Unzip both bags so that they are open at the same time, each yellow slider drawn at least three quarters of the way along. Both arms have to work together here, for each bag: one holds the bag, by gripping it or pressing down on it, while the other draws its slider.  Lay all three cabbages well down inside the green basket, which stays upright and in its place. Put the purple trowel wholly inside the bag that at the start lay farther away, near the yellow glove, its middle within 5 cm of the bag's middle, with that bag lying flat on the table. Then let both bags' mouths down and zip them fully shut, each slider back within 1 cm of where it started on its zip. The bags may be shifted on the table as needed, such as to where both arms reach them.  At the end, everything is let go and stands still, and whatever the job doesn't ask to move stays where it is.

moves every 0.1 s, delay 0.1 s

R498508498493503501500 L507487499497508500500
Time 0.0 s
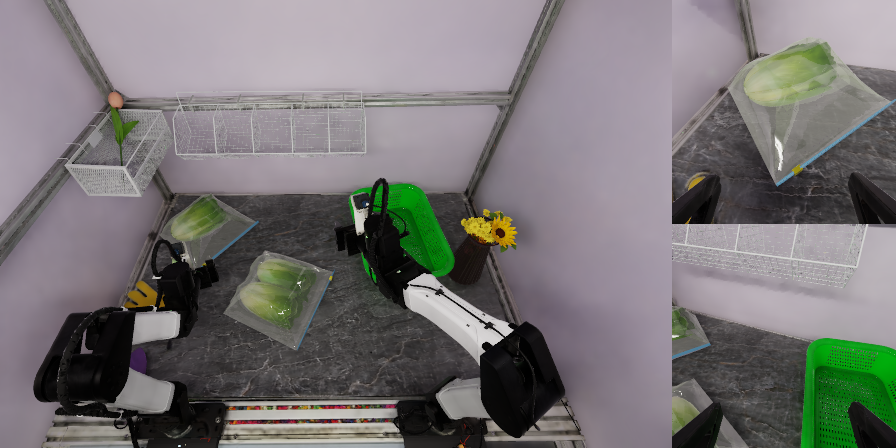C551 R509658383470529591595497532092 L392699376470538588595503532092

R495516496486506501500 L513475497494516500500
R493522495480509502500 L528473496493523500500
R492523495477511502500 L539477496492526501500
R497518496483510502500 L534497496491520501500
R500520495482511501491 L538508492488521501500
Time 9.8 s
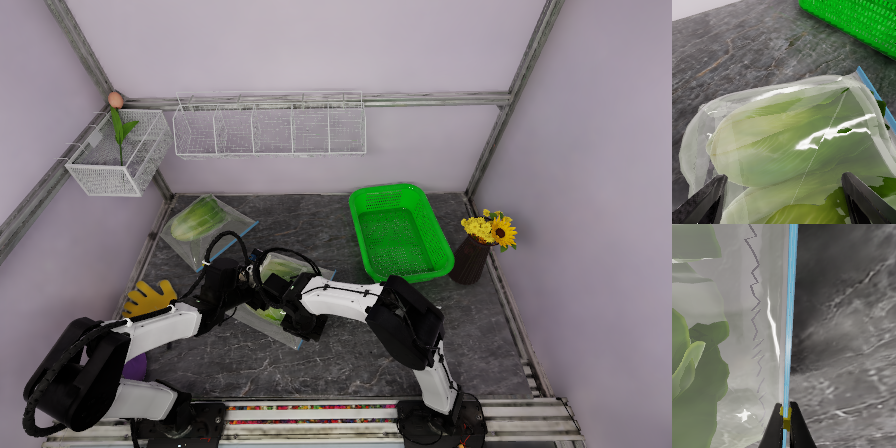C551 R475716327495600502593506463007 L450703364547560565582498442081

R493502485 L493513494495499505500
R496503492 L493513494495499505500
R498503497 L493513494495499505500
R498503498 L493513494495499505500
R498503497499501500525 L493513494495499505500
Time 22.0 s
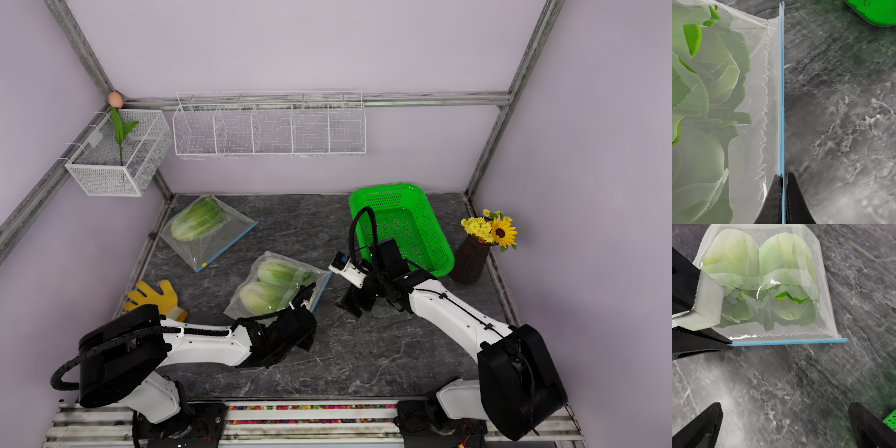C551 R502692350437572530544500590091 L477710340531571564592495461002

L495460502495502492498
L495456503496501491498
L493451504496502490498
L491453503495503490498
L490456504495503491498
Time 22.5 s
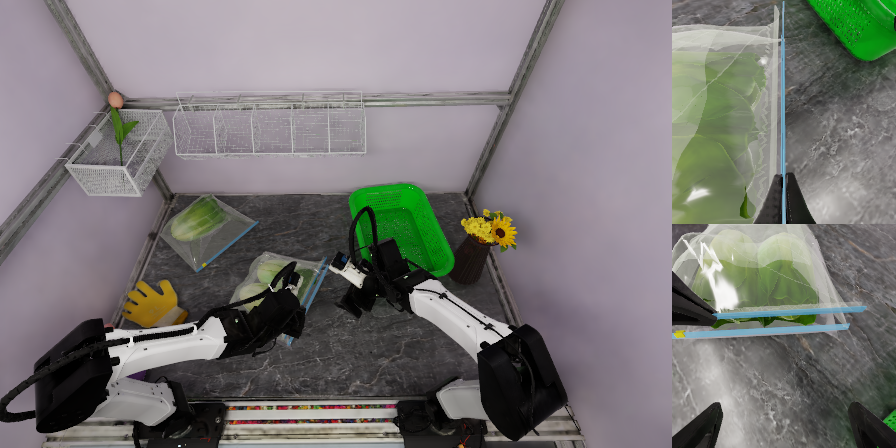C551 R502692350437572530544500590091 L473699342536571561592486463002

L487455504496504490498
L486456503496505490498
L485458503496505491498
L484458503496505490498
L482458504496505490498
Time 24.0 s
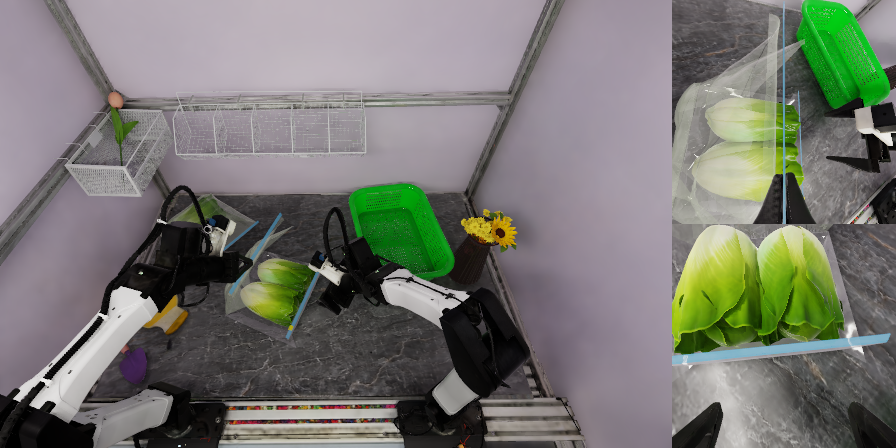C551 R488700356439575527544503590091 L444667356555565553584454470003

R474492520505502503500 L498485497500506495498
R478491518505501503500 L503487495500506496498
R480490516505501503500 L507488494500505497498
R479492516505501503500 L506489495500504497498
R480493514504501503500 L505489495501503497498
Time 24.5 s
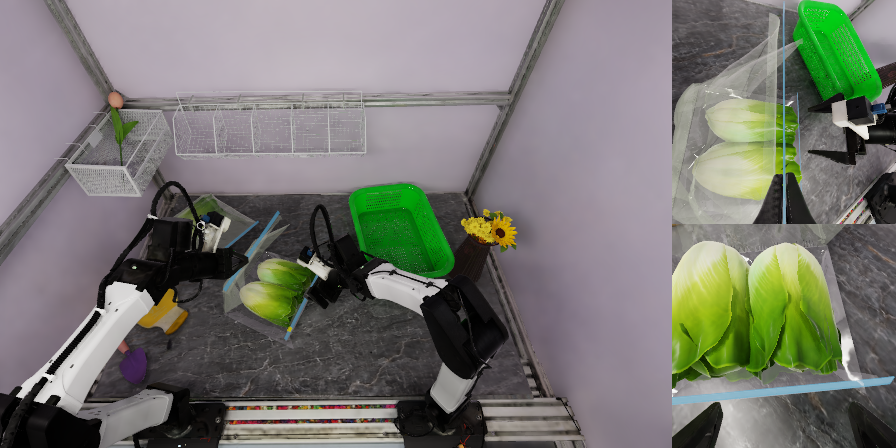C551 R481702360439574529545503589091 L442666356557564551582452469003

R482492513504500503500 L505490495501503497498
R483491514504500503500 L504491496501503498498
R483491513504500503500 L502492497
R482491512504500503500 L501494498
R484492511504500503500 L500497499
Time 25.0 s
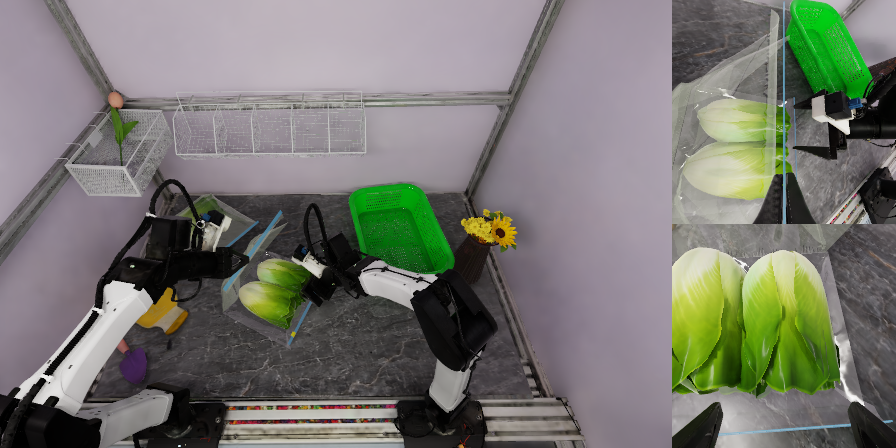C551 R478703362440574529546503589091 L443664355560563549580450467003

R486491510504500503500
R489490509504500503500
R490490509504500503500
R490489508504500503500
R490490508504500503500
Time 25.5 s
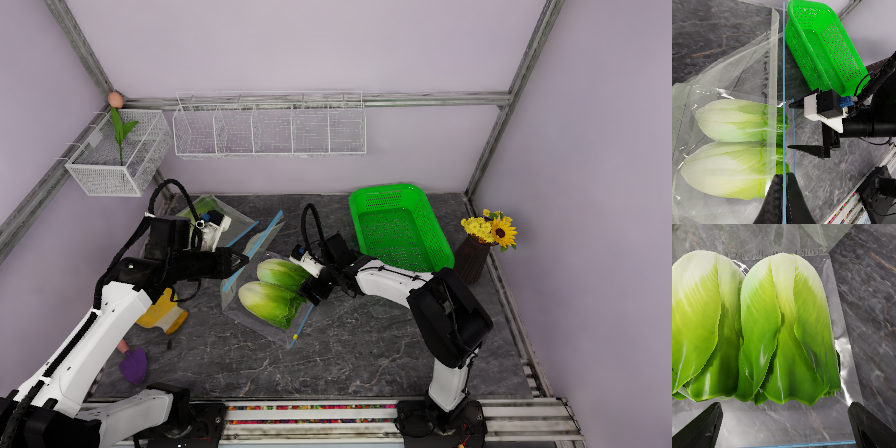C551 R476703363440574529546502589091 L443663355561562549580450466003

R492491507504500502500
R495495504
R498498502
hold
hold
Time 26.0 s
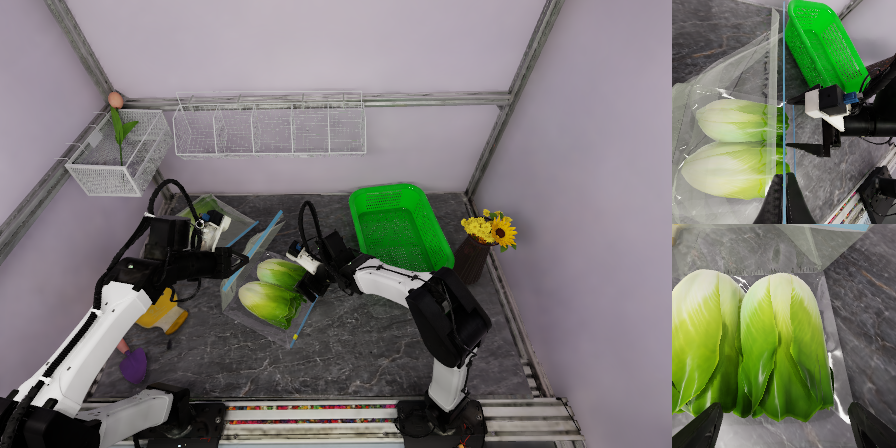C551 R474701365438572532546500589091 L443663355560562549580450466003

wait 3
R488506506499498500500
R476512513499496500500
R470516516499495500500
R470522513499495500500
R470523510500496501500
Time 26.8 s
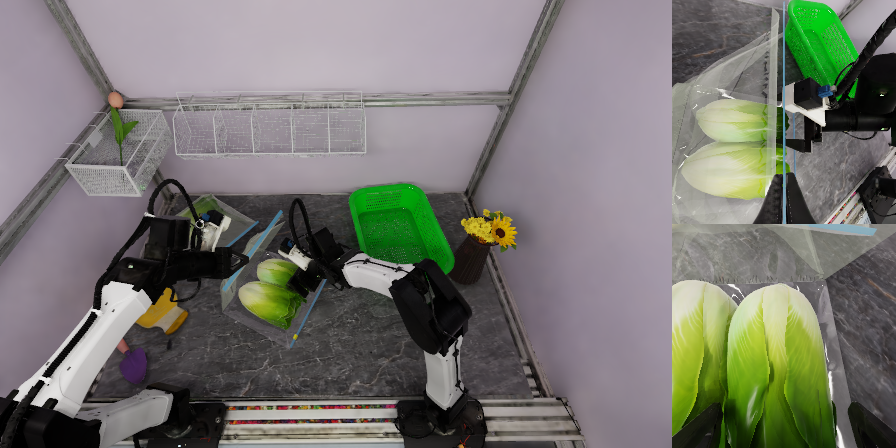C551 R466706370438573530544500590091 L443663355560562550580450466003

R476517507500496501500
R483518504500497501500
R490518503
R493523501
R494528499
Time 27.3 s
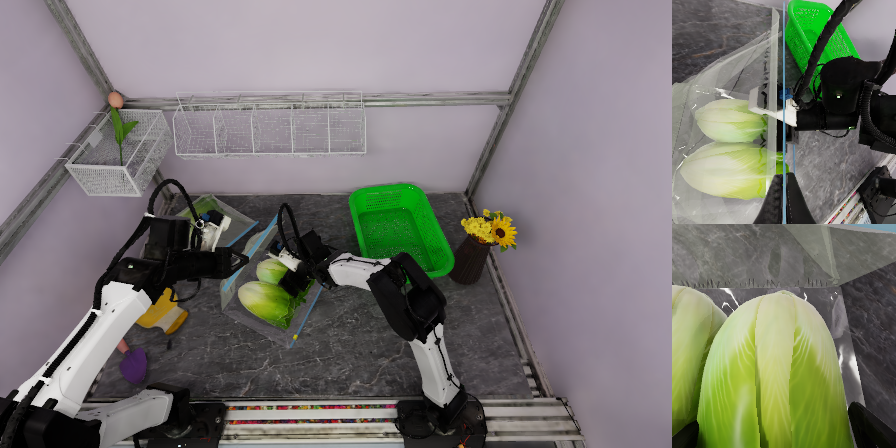C551 R460712374437572530542500591091 L443663355560562550580450466003

R497524497
R499518494
R501512493
R501509493
R502508494498499500460
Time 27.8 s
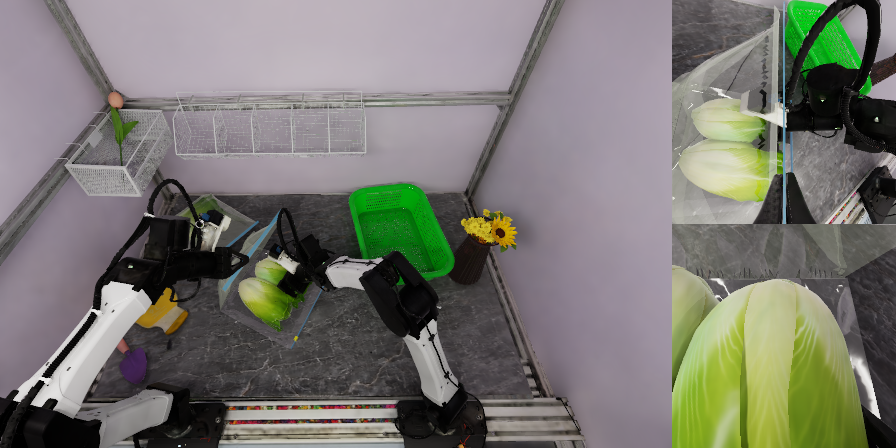C551 R458717375436571530542499591091 L443663355561562550580450466003

R502508494498499500460
R503509495498500499460
R504508495498500499460
R504508495498500499460
R503507495498500498460
